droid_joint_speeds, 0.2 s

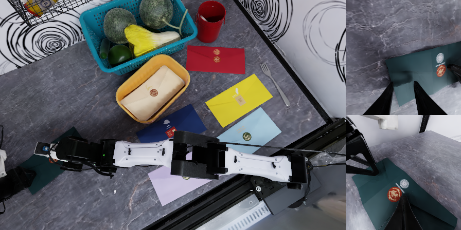R joints 57 160 125 4 1 0, 396 290 16, 48 71 -51, 83 -56 0, 0. L joints 21 114 70 -37 15 19, 373 403 19, 25 -20 -95, -1 -98 20, 42. Camera 138 11 743, 26 -14 -96, -48 -88 0

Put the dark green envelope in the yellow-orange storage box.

[0.00, 0.00, 0.01, 0.00, 0.02, 0.00, 1.00, 0.14, -0.43, -0.76, 0.92, 0.19, -0.47, 0.55]
